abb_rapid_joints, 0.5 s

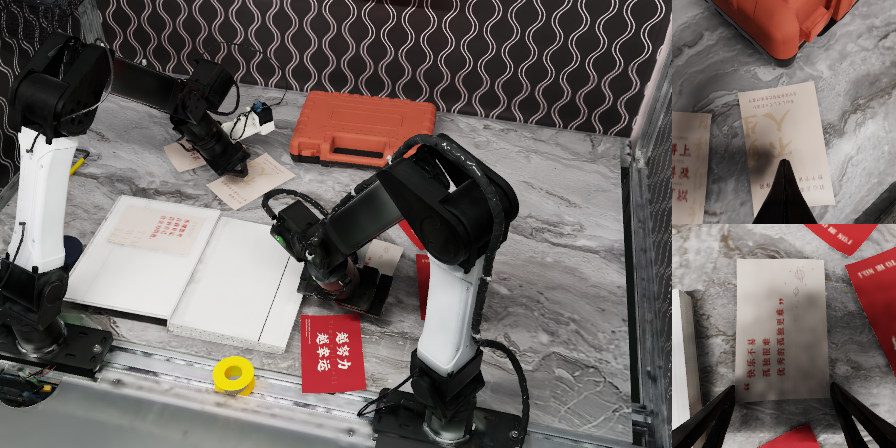R joints 58 91 36 -23 27 62, 208 -122 14, 49 -7 -87, -14 -99 1, 93. L joints -16 117 75 -22 13 24, 435 138 34, 34 -33 -88, -69 -72 1, 0. Camera -569 -286 938, 70 17 -70, 23 -97 0
T_ROB_R: MoveAbsJ [57.6,90.8,36.4,-22.7,26.9,62.3], vmax, fine, tool0;
T_ROB_R: g_MoveTo 92.8;
T_ROB_L: MoveAbsJ [-16.5,117.5,74.9,-22.1,12.7,24.4], vmax, fine, tool0;
T_ROB_L: g_MoveTo 0.0;

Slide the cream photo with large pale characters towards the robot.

T_ROB_R: MoveAbsJ [57.8,91.5,36.6,-23.7,26.1,62.2], vmax, fine, tool0;
T_ROB_R: g_MoveTo 85.8;
